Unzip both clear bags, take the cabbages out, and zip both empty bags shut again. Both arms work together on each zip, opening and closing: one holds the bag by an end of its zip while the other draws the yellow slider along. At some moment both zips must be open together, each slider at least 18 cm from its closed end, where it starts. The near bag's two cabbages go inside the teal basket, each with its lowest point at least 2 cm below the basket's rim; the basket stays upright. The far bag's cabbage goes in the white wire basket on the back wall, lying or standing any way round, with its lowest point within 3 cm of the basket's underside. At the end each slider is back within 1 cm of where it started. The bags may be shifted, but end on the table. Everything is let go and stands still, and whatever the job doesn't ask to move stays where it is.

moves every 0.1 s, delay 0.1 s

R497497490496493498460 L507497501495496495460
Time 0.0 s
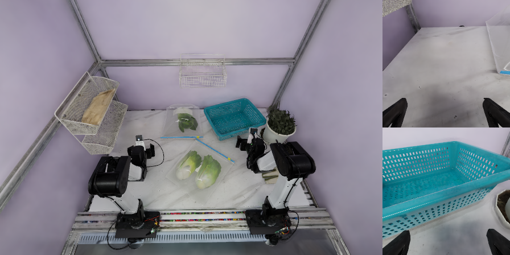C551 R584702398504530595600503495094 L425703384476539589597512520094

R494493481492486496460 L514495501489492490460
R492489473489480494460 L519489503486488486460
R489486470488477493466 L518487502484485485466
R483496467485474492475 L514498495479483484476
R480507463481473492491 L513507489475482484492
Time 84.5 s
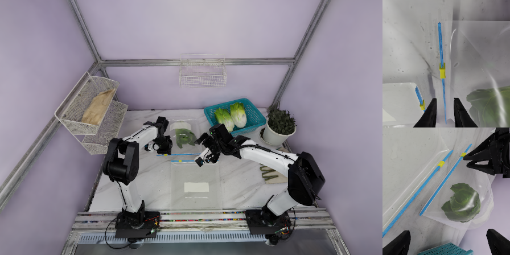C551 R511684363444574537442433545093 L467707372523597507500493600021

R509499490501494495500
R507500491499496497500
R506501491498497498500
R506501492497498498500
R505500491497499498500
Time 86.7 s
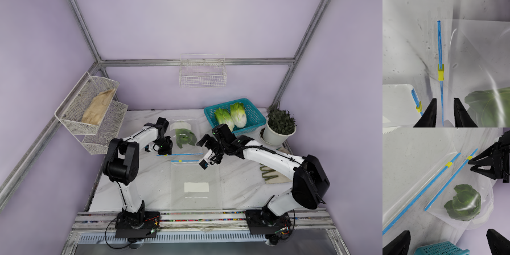C551 R514683361445576535436435540093 L468709373523597510497491600021

L508526497498500498500
L506521496497500498500
L505518494497500499500
L505515494496500499500
L504515493496500499500
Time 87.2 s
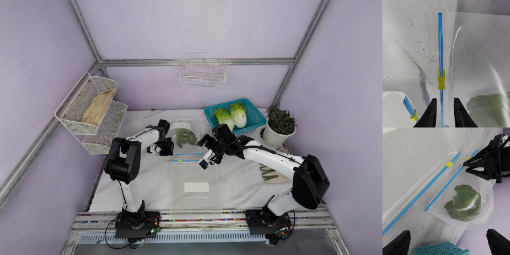C551 R514683361445576535436435540093 L469712374524596511496489599021

L504515492496501499500
L504516492496501500500
L503514493496501500480
L503508495497500500480
L501502498499500500494
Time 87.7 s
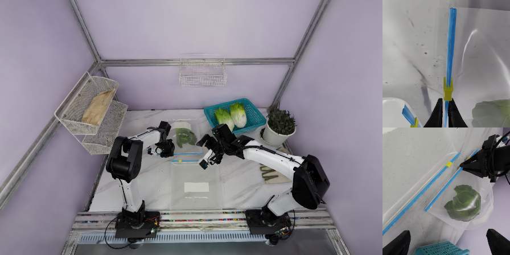C551 R514683361445576535436435540093 L470715373525596509497492600005

hold
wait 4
L500494499501500500498
L500489499503500500498
L500476500507500500498
L500463501512500500498
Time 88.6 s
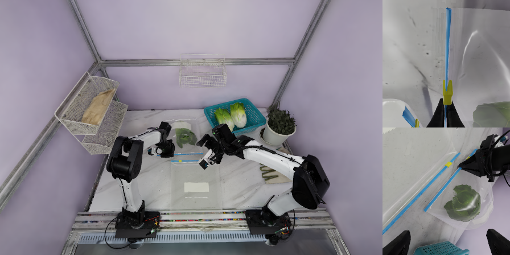C551 R514683361445576535436435540093 L471716372525597508497492600003

L499448507517500500498
L498440511520500501498
L497436516522500501498
L497434520523499502498
L497433526524499502498
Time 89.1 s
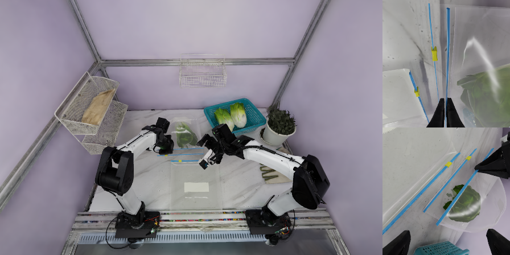C551 R514683361445576535436435540093 L471699373525593525497474597003

L497431531525499502498
L497440530522499502498
L497448528520500502498
L497462521515500502498
L497471515512501501498
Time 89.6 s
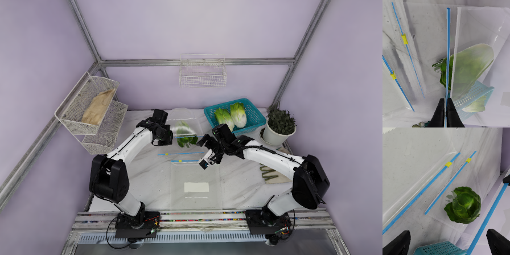C551 R514683361445576535436435540093 L471682381524587543496456590003

L497475512511500501498
L498475512510500501498
L498476512510500500498
L498476512510500500498
L498478510509500500498
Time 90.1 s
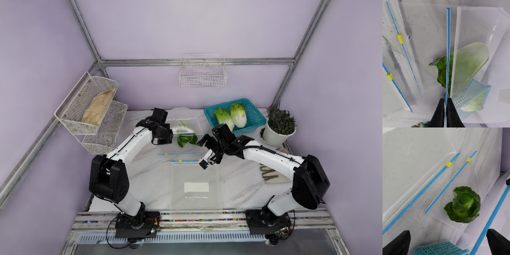C551 R514683361445576535436435540093 L471681382524586546497454588003

L499484508507500500498
L500492505504500500498
L500499502
hold
hold
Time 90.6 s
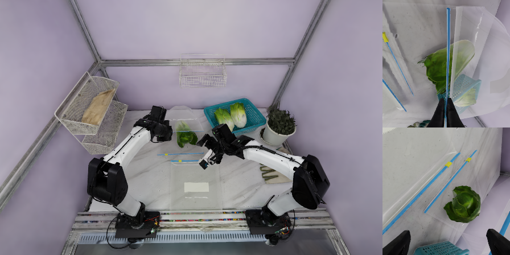C551 R514683361445576535436435540093 L471675384524582552497447585003

L500502500
L500502500
L500502499
L500502499
L500502499
L500502499
L500502499
L500502499499500500540
L500502499499500500540
L500502499499500500525
L500502499
L500502499
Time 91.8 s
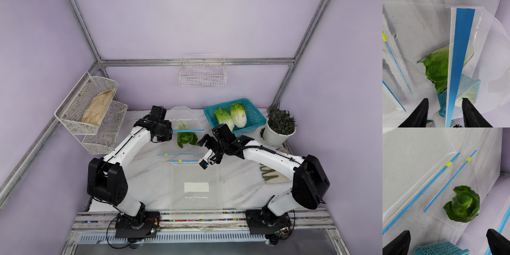C551 R514683361445576535436435540093 L471675384524582553497446584041

L500502499
L500502499
L500502499
L500502501505500500500
L500502502512500501500
L499503506518500501500
L499497512523500501500
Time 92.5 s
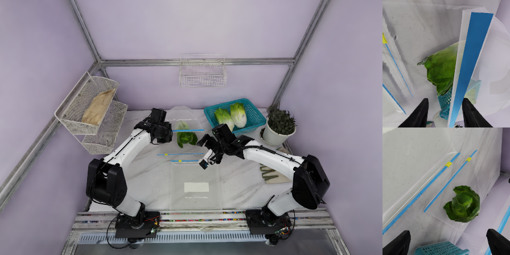C551 R514683361445576535436435540093 L470678383524580555497444583041

L500490521526500501500
L501487524527500501500
L501473529522500500500
L501460531516500500500
L500446539511500500500
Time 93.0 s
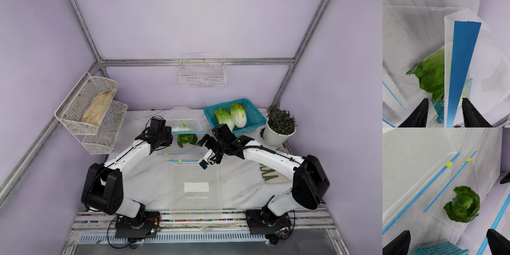C551 R514683361445576535436435540093 L470680388524567570498428570041

L500442544506500500500
L497451546
L496463543497500502500
L496474543495501503500
L496478544494501503500
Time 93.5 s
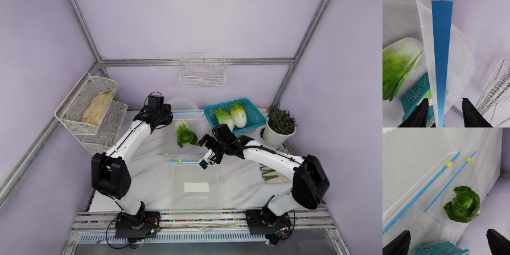C551 R514683361445576535436435540093 L471655407524558578496421561041

L496484542495502503500
L496489538496502502500
L496497529496502502500
L497500528498501502500
L497501529499501502500
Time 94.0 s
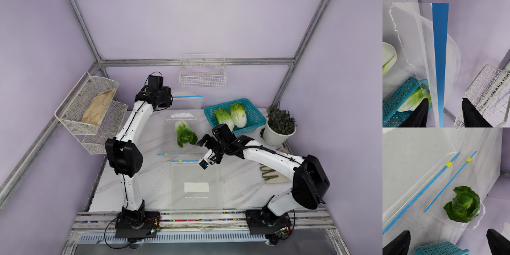C551 R514683361445576535436435540093 L470645425523559578497421561041

L498503521
L497506512
L495506488497503504500
L493500472497506506500
L492496466497507507500
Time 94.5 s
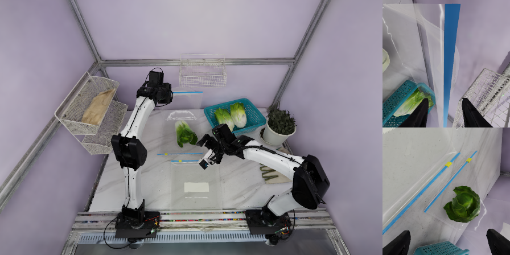C551 R514683361445576535436435540093 L470646430523561576499422563041

L495489459499509509540
L498488457500511510540
L500496464499510509533
L506508467498512511514
L511519469497513512507
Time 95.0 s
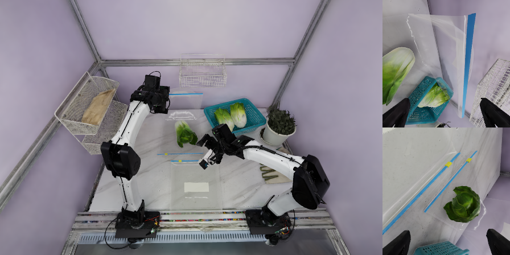C551 R514683361445576535436435540093 L467646415524566571513425565091

L514523469496514513500
L515520469497514513500
L514517468498514513500
L511516469499513513500
L510519470498513514500
